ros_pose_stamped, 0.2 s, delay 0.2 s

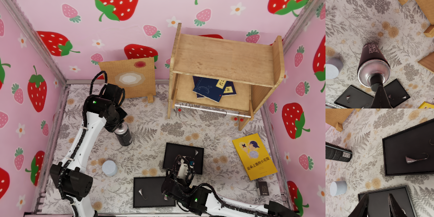R 200 -38 122, 66 28 -70, -19 -83 -52, 32. L 395 191 217, 20 -6 -98, 71 -68 19, 0. Camera 0 0 1085, 47 0 -88, -1 -100 0
right_pose: {position: {x: 0.1996, y: -0.0383, z: 0.1222}, orientation: {x: -0.902, y: 0.186, z: -0.319, w: 0.224}}
right_gripper: {position: 0.0324}
left_pose: {position: {x: 0.3947, y: 0.1910, z: 0.2165}, orientation: {x: 0.913, y: 0.394, z: 0.080, w: 0.067}}
left_gripper: {position: 0.0000}

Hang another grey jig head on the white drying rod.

right_pose: {position: {x: 0.1439, y: -0.0326, z: 0.0902}, orientation: {x: -0.954, y: 0.141, z: -0.258, w: 0.056}}
right_gripper: {position: 0.0315}
left_pose: {position: {x: 0.3946, y: 0.1909, z: 0.2165}, orientation: {x: 0.913, y: 0.394, z: 0.079, w: 0.067}}
